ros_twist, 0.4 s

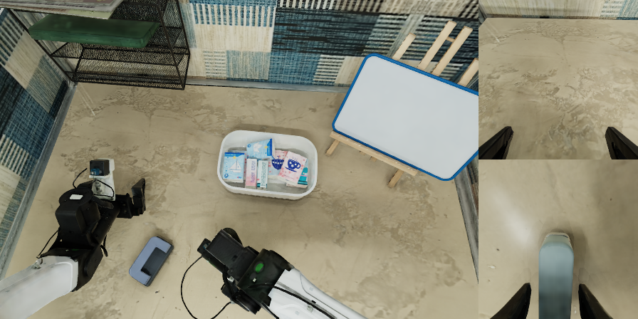R 196 -2 37, 7 13 -99, 87 -48 0, 51. L 391 310 59, 86 0 -51, 0 -100 0, 93. Camera 145 -3 762, 42 4 -91, 8 -100 -1

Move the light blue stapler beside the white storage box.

right_twist: {linear: {x: 0.000, y: 0.001, z: -0.013}, angular: {x: 0.00, y: 0.00, z: 0.00}}
right_gripper: {position: 0.050}
left_twist: {linear: {x: 0.000, y: 0.000, z: 0.000}, angular: {x: 0.00, y: 0.00, z: 0.00}}
left_gripper: {position: 0.093}
